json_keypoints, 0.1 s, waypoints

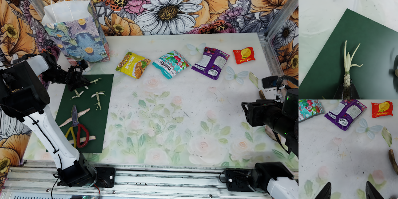R 234 -279 160, 73 11 -67, 14 -99 0, 46. L 420 390 16, 24 -58 -78, -90 -44 5, 10. Camera -20 30 702, 45 7 -89, 3 -100 -6
{"right": {"points": [146.1, -291.8, 240.2, 229.4, -246.2, 159.7, 238.8, -311.6, 159.5]}, "left": {"points": [392.0, 459.6, 110.2, 406.7, 383.8, 17.1, 433.9, 397.0, 15.6]}}

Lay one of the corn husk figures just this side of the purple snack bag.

{"right": {"points": [146.1, -290.9, 240.9, 229.4, -246.4, 160.0, 238.3, -311.5, 160.0]}, "left": {"points": [389.4, 449.7, 168.9, 410.0, 374.9, 76.3, 435.2, 387.2, 76.2]}}
